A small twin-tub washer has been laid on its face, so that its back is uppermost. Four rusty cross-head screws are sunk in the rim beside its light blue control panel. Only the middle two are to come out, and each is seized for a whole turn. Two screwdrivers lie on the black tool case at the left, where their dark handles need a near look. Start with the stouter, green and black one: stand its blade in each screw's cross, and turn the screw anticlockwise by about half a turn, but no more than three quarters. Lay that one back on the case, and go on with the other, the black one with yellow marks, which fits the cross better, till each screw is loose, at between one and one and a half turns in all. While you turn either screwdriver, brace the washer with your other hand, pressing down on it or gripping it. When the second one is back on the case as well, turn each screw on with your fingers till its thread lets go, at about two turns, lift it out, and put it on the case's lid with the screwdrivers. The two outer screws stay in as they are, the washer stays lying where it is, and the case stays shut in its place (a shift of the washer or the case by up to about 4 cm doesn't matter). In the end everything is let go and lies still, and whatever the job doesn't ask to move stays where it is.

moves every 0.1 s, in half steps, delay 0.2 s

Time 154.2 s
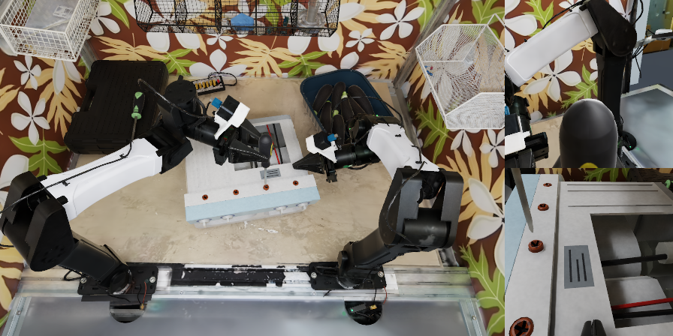C562 R527661340407537496495497600000 L509620324591500459459501409026

R511536487494496485500 L502546499494510505490
R509536486494496485500 L503544500492508506490
R509536486494496485500 L502544503490506507490
R511536487494496485500 L504538505490502507490
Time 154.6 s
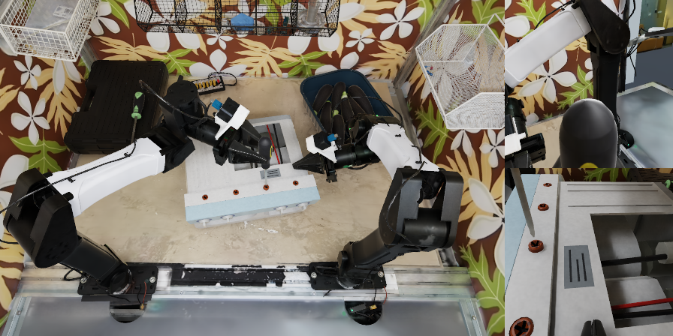C562 R527661340407537496495497600000 L509621323589500455455503411026

R511536487494496485500 L504536505490502507490
R509536486494496485500 L504536505489500508490
R509536486494496485500 L505538506489500508490
R511536487494496485500 L505532506489500508490
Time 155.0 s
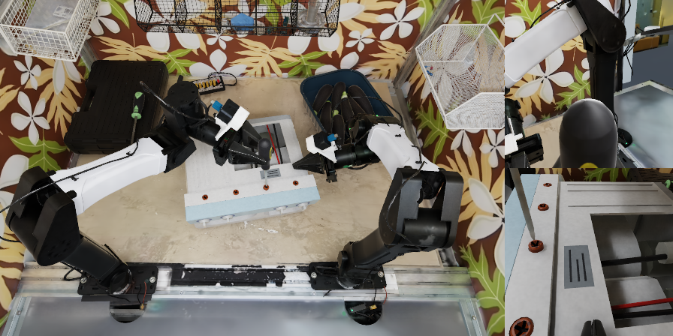C562 R527661340407537496495497600000 L509622323588499453453504412026

R511536487494496485500 L502522503492500506490
R509536486494496485500 L501518502492500506490
R509536486494496485500 L501518502492500506490
R511536487494496485500 L501514502494500505490
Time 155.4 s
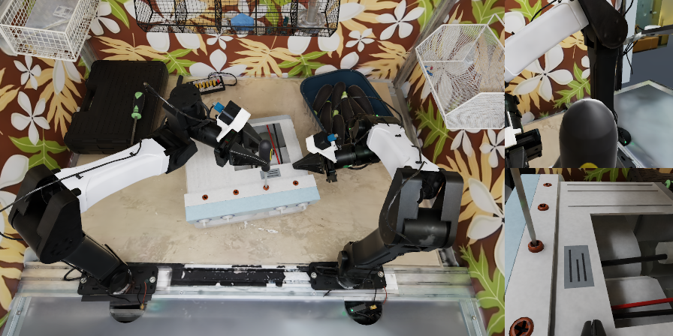C562 R527661340407537496495497600000 L509624323589499454454502411026

R509536486494496485500 L501514502494500505490
R509536486494496485500 L501514502494500505490
R511536487494496485500 L501514502494500505490
R511536487494496485500 L501514502494500505490
